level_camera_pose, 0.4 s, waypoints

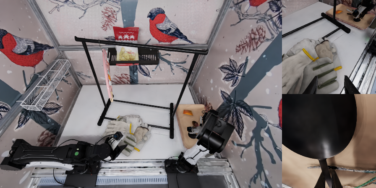R 453 853 318, 21 97 -9, 26 4 96, 12. L -107 686 220, 65 54 53, 62 1 -78, 43. Camera 873, 0 76 65, 100 1 0
R613713329521597491526504596012 L473671305565554553562501422043

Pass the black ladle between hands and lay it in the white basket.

R614714329522597489526505596000 L473671305566554553562501422043
